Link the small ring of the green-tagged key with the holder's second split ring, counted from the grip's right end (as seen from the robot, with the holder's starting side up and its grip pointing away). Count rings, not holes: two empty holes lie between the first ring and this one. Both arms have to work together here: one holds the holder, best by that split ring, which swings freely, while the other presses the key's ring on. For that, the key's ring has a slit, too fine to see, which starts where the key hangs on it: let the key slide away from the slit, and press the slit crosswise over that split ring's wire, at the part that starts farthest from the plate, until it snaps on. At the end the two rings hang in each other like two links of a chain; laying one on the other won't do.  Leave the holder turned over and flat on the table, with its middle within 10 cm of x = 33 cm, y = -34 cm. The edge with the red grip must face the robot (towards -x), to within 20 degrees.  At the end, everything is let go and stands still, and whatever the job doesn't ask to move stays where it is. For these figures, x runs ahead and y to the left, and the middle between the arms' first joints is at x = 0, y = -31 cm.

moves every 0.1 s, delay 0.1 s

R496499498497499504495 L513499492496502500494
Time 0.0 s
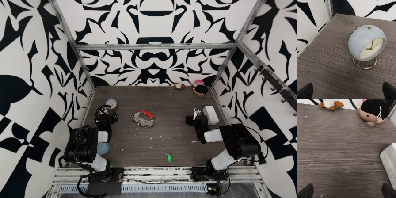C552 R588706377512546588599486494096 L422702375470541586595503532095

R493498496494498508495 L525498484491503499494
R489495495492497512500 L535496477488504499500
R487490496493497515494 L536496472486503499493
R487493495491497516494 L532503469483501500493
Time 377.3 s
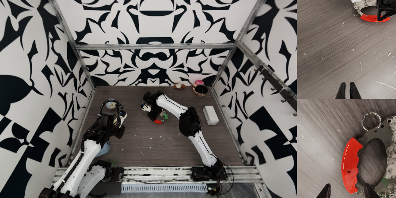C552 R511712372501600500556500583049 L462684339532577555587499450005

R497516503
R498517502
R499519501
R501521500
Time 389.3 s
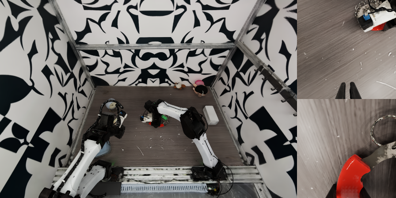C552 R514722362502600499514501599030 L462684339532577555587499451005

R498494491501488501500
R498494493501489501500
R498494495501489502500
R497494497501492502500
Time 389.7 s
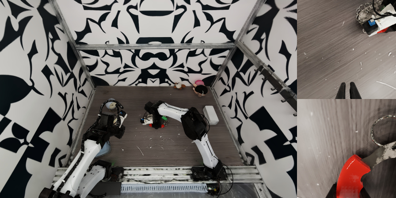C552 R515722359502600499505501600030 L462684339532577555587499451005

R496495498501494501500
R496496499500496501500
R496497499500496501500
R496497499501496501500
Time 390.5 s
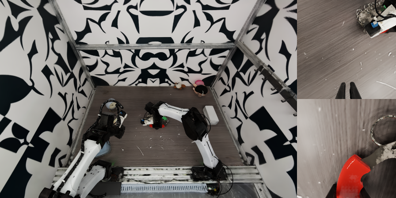C552 R515722359502600499501501600030 L462684339532577555587499451005

R496497499
R496497500
R497497501
R498497502
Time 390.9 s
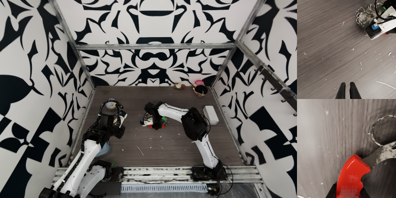C552 R514722358501600499498501600030 L462684339532577555587499451005

R499497503
R498497503
R498498503
R499498503
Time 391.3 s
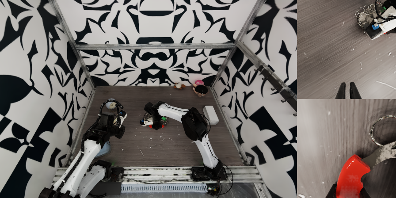C552 R514721358501600499498502600030 L462684339532577555587499451005

hold
hold
hold
R500500501501500500514
hold
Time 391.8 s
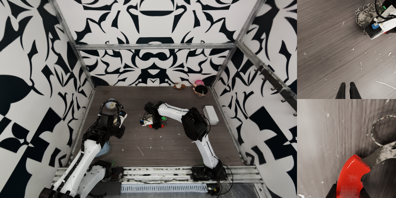C552 R514721358501600499498501600032 L462684339532577555587499451005

R500500501501501500496
R500500501501501500490
R500500501501500500495
hold
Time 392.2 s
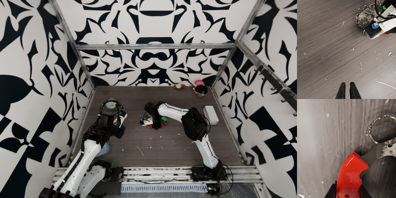C552 R514721358501600499498501600032 L462684339532577555587499451005

hold
hold
R501501500500500500512
R501500500500500500512
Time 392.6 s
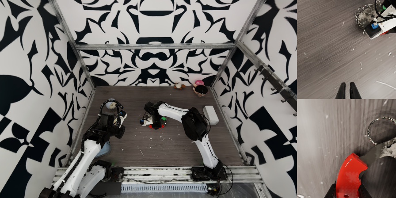C552 R513721358500600499498501600035 L462684339532577555587499451005

R501500499500500500506
R502501499
R502500499
R502500499
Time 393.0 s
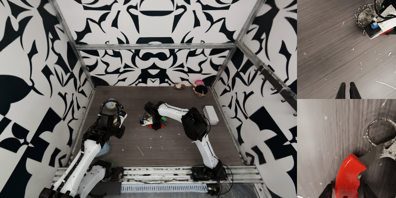C552 R513721359500600500498500600044 L462684339532577555587499451005

R501492499
R501484499
R503474499
R504467500
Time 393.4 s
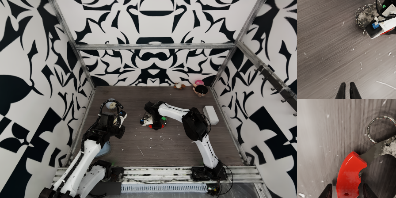C552 R514720358500600499498501600044 L462684339532577555587499451005

R507462502
R512461501
R523465500
R533469502
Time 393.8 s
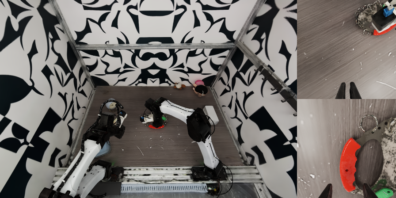C552 R515709358499600501498499600044 L462684339532577555587499451005

R542477503
R548487502497499498500
R541496499497499497500
R540501501497498498500
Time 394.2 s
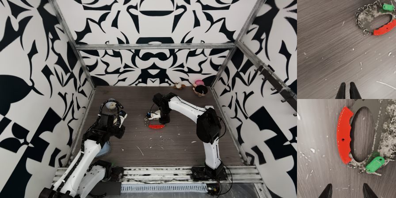C552 R527701360499600502500498600044 L462684339532577555587499451005

R540503501498497498500
R542503503499497499500
R543502506
R541501507
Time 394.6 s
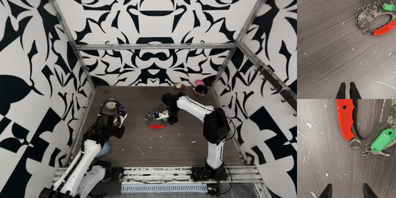C552 R540701360501600499500501600044 L462684339532577555587499451005

R538502507500497500500
R526503506500497500500
R522503504500496500500
R519504502499496500500
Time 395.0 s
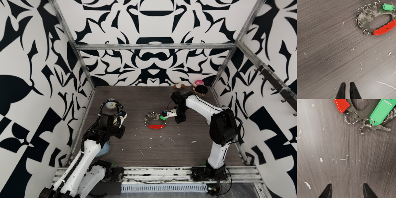C552 R552700362500600500501500600044 L462684339532577555587499451005

R520503502499497500500
R519502503
R515503502
R512503501
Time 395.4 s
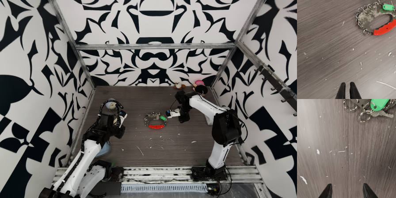C552 R558700363500600500499500600044 L462684339532577555587499451005

R510503501
R511503501
R511503500
R510503500
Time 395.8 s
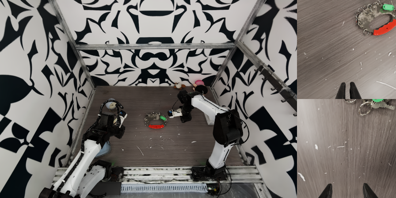C552 R561701363500600500499500600044 L462684339532577555587499451005

R507503500
R504503500
R502503499
R502503499
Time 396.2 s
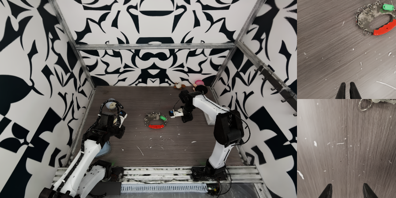C552 R562701363500600500498500600044 L462684339532577555587499451005

R502503499
R501502499
R500502499
R500502499
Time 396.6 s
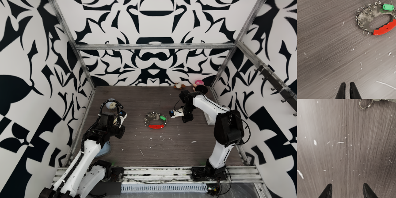C552 R563701363500600500498500600044 L462684339532577555587499451005

R500502499
R500502499
R500502499
R500502499
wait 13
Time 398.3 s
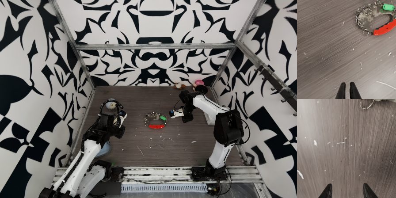C552 R563701363500600500498500600044 L462684339532577555587499451005

hold
hold
hold
hold
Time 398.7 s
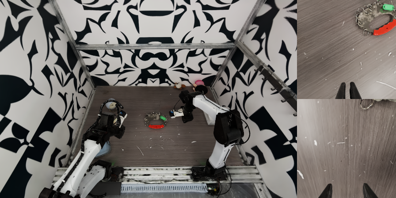C552 R563701363500600499498501600044 L462684339532577555587499451005

hold
hold
hold
hold
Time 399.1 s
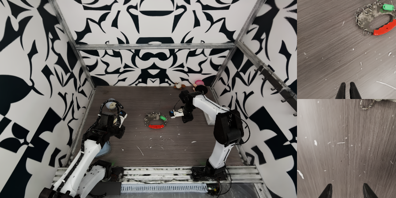C552 R563701363500600499498501600044 L462684339532577555587499451005

done
